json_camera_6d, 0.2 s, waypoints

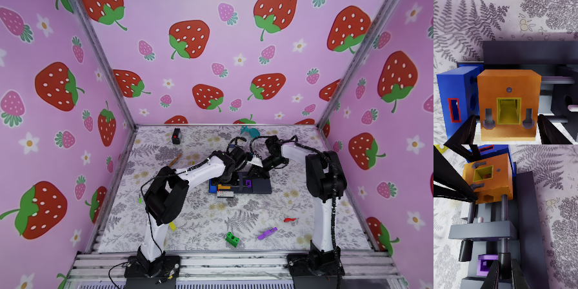R 158 152 952, -71 56 42, 2 -59 81, 14. L 34 173 912, 1 43 90, 100 1 -2, 67. Camera 883, 0 -64 -77
{"right": {"position": [0.158, 0.152, 0.952], "rotation": [-0.700, -0.587, -0.407, 0.023, -0.587, 0.809], "gripper": 0.014}, "left": {"position": [0.034, 0.173, 0.912], "rotation": [0.018, -0.901, 0.433, 1.000, 0.011, -0.018], "gripper": 0.067}}

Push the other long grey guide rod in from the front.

{"right": {"position": [0.153, 0.150, 0.954], "rotation": [-0.707, -0.578, -0.407, 0.016, -0.589, 0.808], "gripper": 0.000}, "left": {"position": [0.034, 0.173, 0.912], "rotation": [0.018, -0.901, 0.433, 1.000, 0.011, -0.019], "gripper": 0.067}}
